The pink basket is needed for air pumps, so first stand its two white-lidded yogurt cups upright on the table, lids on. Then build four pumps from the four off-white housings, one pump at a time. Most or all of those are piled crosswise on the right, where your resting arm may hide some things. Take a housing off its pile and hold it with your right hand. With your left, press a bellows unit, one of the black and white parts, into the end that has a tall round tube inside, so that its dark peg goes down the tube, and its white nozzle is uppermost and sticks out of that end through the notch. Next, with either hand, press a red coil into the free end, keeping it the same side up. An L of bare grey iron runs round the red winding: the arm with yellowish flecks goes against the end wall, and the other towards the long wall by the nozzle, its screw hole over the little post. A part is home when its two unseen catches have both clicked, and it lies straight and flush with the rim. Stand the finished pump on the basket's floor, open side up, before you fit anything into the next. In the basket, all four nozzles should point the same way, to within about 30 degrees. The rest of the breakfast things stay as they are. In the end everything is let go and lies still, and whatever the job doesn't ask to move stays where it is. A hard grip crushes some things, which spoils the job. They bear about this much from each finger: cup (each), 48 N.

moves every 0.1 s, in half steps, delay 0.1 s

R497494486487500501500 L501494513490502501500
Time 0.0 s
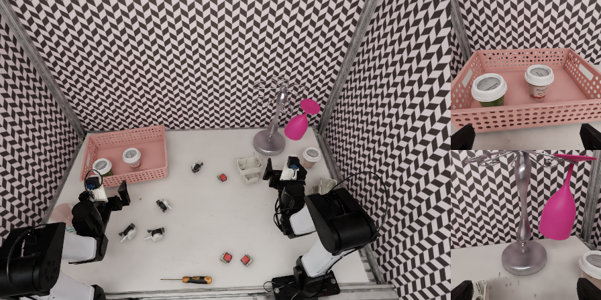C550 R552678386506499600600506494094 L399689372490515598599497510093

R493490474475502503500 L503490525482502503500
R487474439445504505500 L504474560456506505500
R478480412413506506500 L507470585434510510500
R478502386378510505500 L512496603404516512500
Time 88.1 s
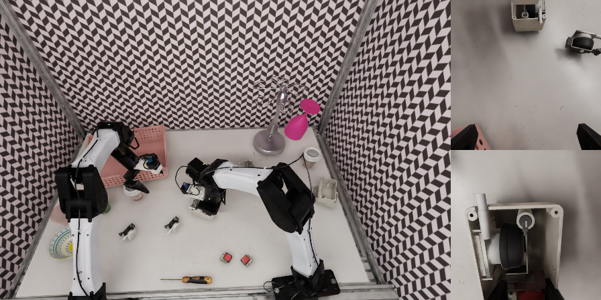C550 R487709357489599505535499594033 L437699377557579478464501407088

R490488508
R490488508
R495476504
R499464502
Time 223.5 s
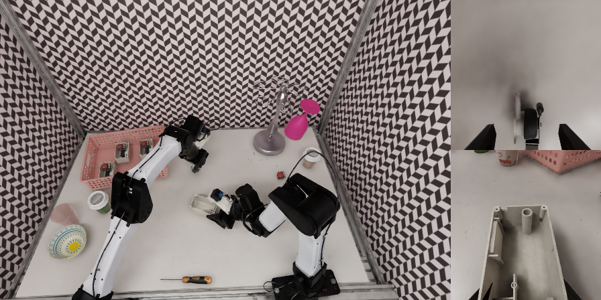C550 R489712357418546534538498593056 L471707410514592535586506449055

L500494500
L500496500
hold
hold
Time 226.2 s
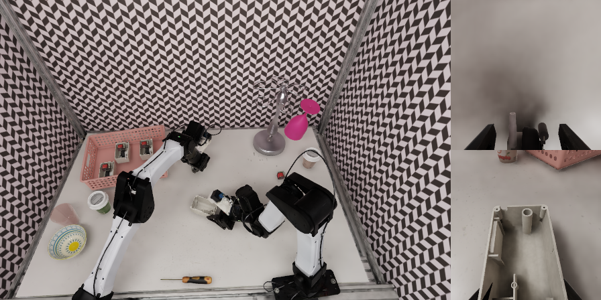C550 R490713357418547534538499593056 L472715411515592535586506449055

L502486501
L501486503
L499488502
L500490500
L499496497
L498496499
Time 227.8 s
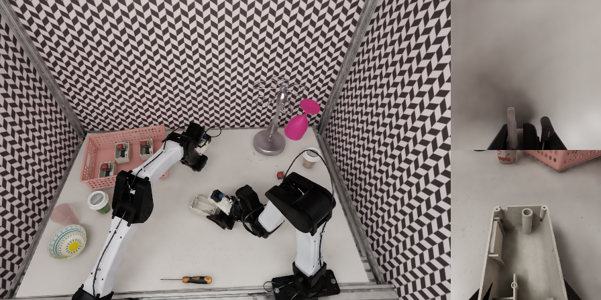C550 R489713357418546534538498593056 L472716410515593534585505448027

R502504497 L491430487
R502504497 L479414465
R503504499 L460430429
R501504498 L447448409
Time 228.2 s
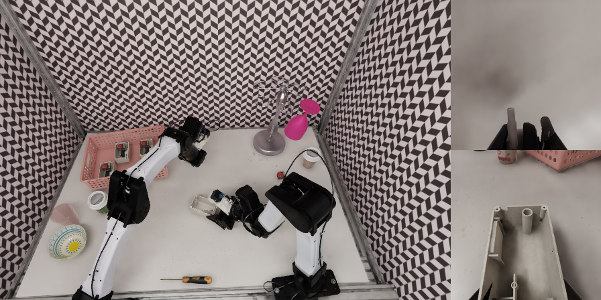C550 R489713357418546534538498593056 L471705408516592536585506448027

R502504497 L441486400
R502504497 L443510411
R501504498 L452538434
R501504498 L460554451506500499490
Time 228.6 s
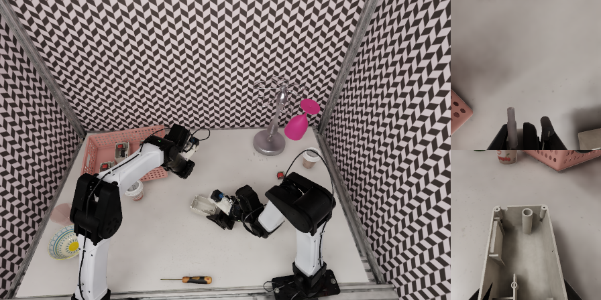C550 R489713357418546534538498593056 L462700390514593533585505448027

R501504498 L479560484507502497490
R501504498 L491560503507502497490
R503504499 L501548517507502497490
R501504498 L503542518506500499490
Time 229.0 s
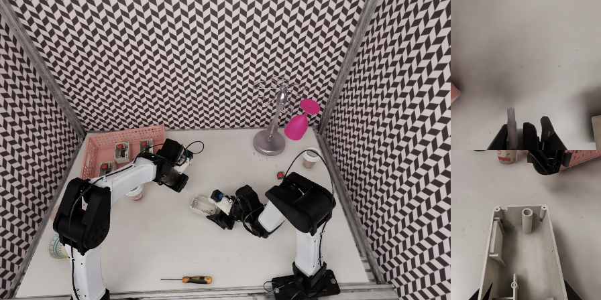C550 R489713357418546534538498593056 L457708381514593533585505448027

R501504498 L501540513
R501504498 L500546507
R501504498 L496546502
R501504498 L496544500493500503490
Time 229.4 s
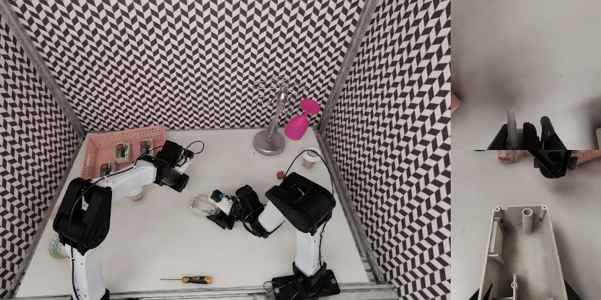C550 R489713357418546534538498593056 L458709384516591538585506448027

R501504498 L494542498493500503524
R503504499 L495544497492500505524
R501504498 L493544496491500503521
R501504498 L493542496491500503500
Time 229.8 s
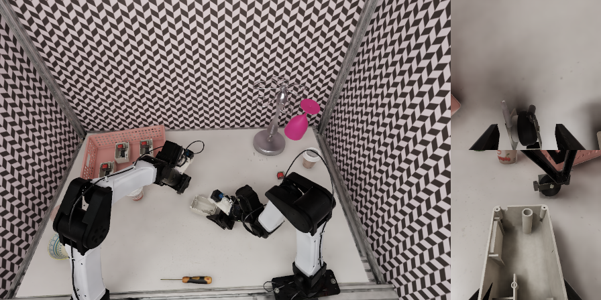C550 R489713357418546534538498593056 L458709384517590539585506448049

R501504498 L493540493491500503500
R503504499 L494528494493500503500
L498496496
L500470500
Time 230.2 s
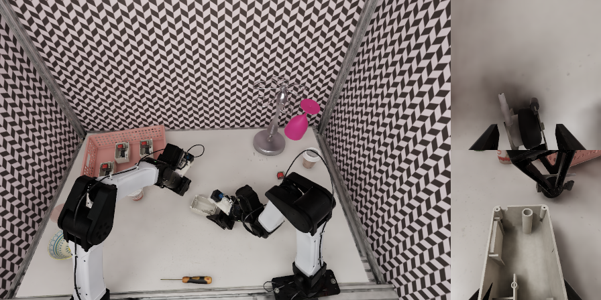C550 R489713357418546534538498593056 L457714383515592536585506448049

R501504498 L503448502484500506500
L505430508470500514500
L504430505450500522505
L490458475428500534505
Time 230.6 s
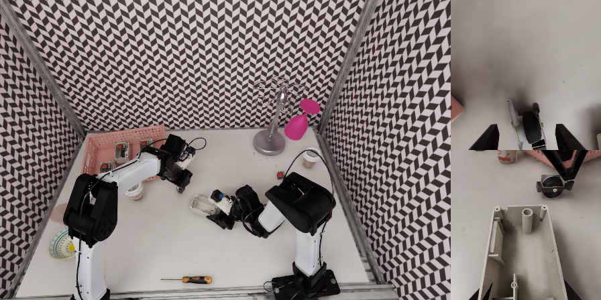C550 R489713357418546534538498593056 L459706388514594532585505448050

L477502440424500537500
L466526416429500533500
L462530404442500527500
L471518427462498518500
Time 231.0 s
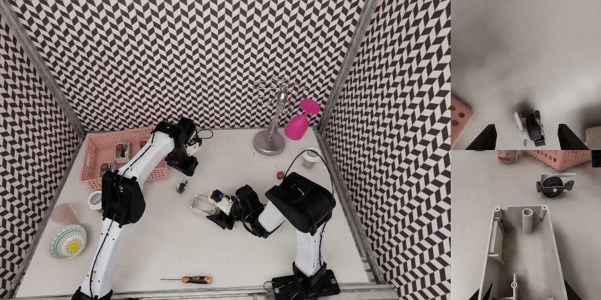C550 R489713357418546534538498593056 L461704392505599512585502447054

L480502449478500512500
L487496468487500509500
L490496475491500506500
L494496477491498506500
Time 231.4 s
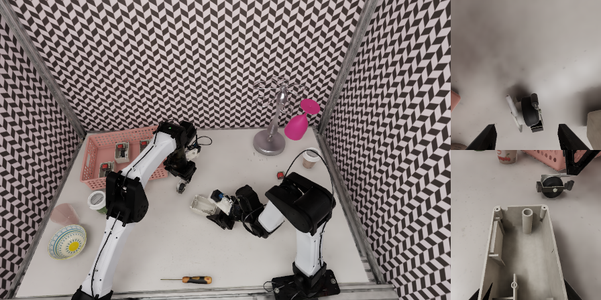C550 R489713357418546534538498593056 L458707386499600499585500447054

L492494478494500506500
L495490482495498504500
L495490485
L498486489
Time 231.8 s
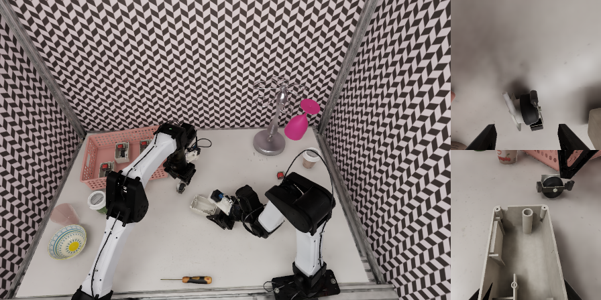C550 R489713357418546534538498593056 L457708384498600496585499447054

L499488494
L500488500
L501488503
L501488503
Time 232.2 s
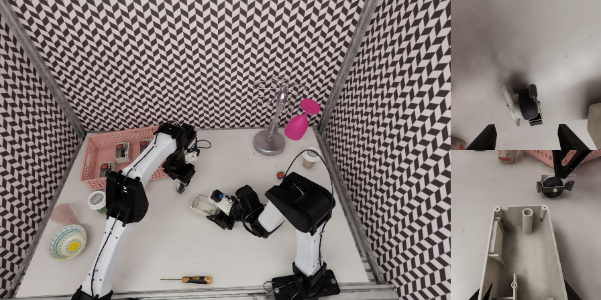C550 R489713357418546534538498593056 L456708382497600494585499447054

L501488506
L501488506
L501490506
L501492503
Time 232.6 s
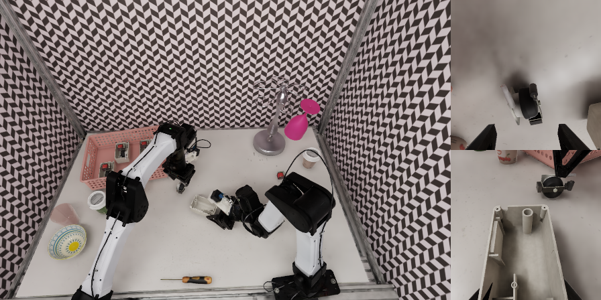C550 R489713357418546534538498593056 L456707383497600494585499448054

L501494503
hold
hold
L502504501
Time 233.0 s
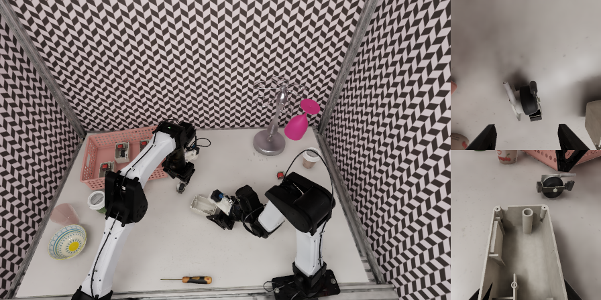C550 R489713357418546534538498593056 L456706383498600495585500448054

L500504500
L500504500
L499504502
L502504501
L502504501
L502504501
L499504502
L501506506500494500500
L503506507500486500500
L505510510503474499500
L503522509500464500500
L503536507497460501500
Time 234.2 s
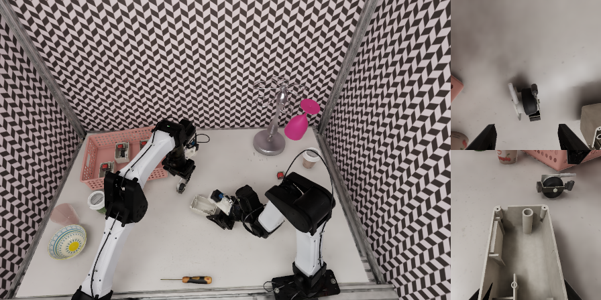C550 R489713357418546534538498593056 L457704385499600499588500453054

L503544509496460500500
L504556505492470502500
L503568499486480503500
L502568497488490504500
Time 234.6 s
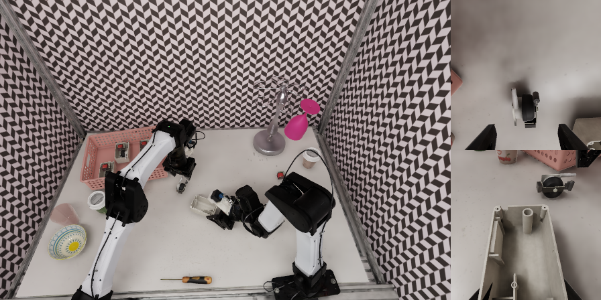C550 R489713357418546534538498593056 L458705386500600500595500468054

L500562496489494502500
L500546493492496502500
L500538493492498502500
L500532493493498500500
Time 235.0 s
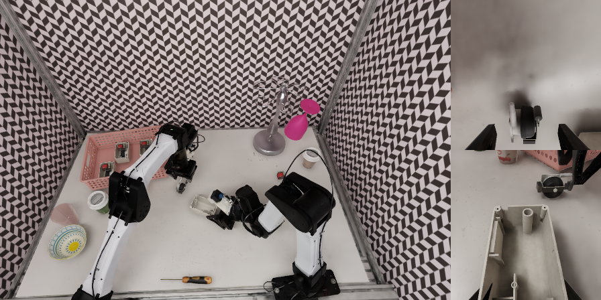C550 R489713357418546534538498593056 L458710386499600498596501471054

L500530493493498500500
L500530493493498500500
L498526492492498502500
L498524492494500501500
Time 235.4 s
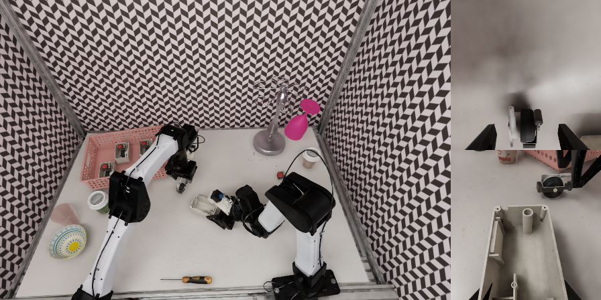C550 R489713357418546534538498593056 L458711386499600498596501471054

L499522494494500501500
L499516494
L502504501
hold
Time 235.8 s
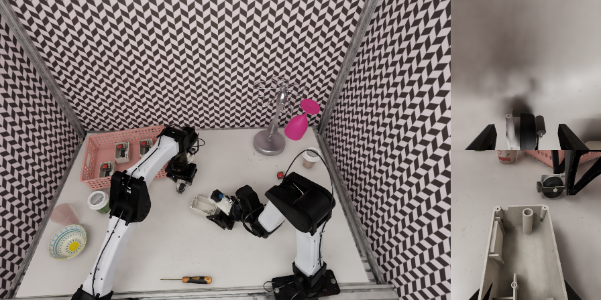C550 R489713357418546534538498593056 L458714385498600495596501471054

hold
hold
hold
hold
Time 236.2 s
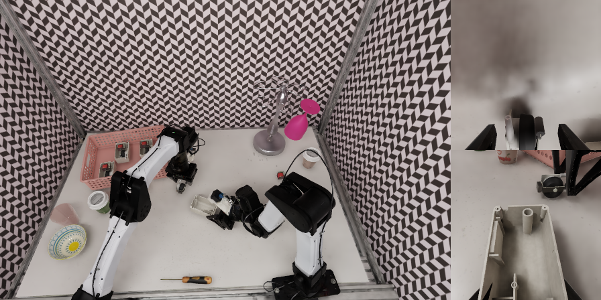C550 R489713357418546534538498593056 L458714385498600496596500472054

hold
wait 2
L497502498
L495504497
L495504497499500502460
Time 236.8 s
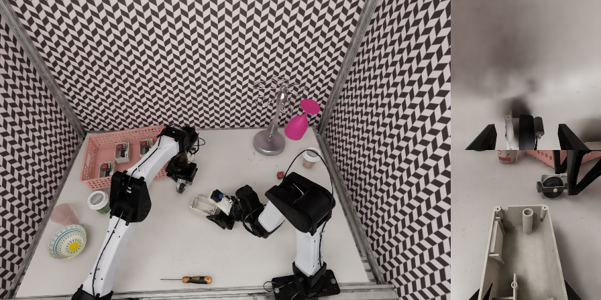C550 R489713357418546534538498593056 L458714386498600496596500472054

L497502498499500502460
L497498501500500500465
L497498501500500500470
L497498501500500500470
